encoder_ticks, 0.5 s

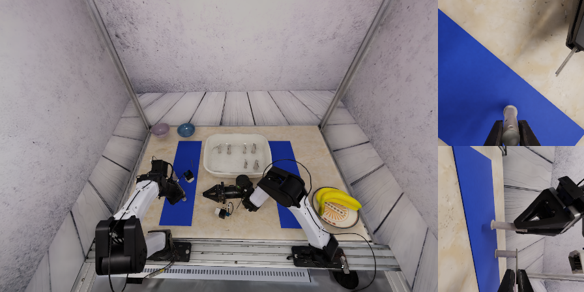R joints 50 135 56 78 -46 -90, 229 156 69, -9 100 -3, 1 4 100, 2. L joints 5 67 38 -47 21 51, 223 266 76, 27 -33 -91, -76 -65 1, 13. Camera -157 50 862, 65 6 -76, 4 -100 -4
2622,3589,2680,2932,1526,1025,2,2107,2808,2483,1514,2282,2632,13

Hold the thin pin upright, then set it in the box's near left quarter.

2622,3589,2680,2932,1526,1025,0,2125,2932,2580,1408,2383,2996,0
